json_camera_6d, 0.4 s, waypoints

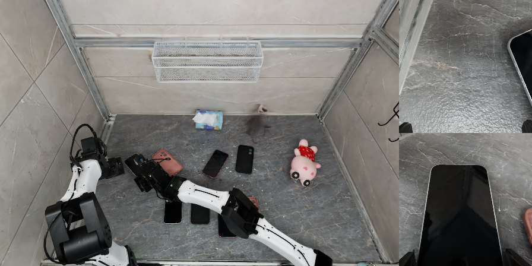R -239 173 982, -59 -15 79, 72 -55 44, 71. L -366 159 906, -14 29 95, 93 -28 23, 90. Camera 899, 0 -63 -77
{"right": {"position": [-0.239, 0.173, 0.982], "rotation": [-0.369, -0.825, -0.429, 0.715, -0.546, 0.436], "gripper": 0.071}, "left": {"position": [-0.366, 0.159, 0.906], "rotation": [-0.326, -0.918, 0.227, 0.934, -0.276, 0.225], "gripper": 0.090}}

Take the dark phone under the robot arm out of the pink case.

{"right": {"position": [-0.239, 0.186, 0.998], "rotation": [-0.405, -0.825, -0.393, 0.709, -0.555, 0.435], "gripper": 0.057}, "left": {"position": [-0.366, 0.159, 0.906], "rotation": [-0.326, -0.918, 0.227, 0.934, -0.276, 0.225], "gripper": 0.091}}
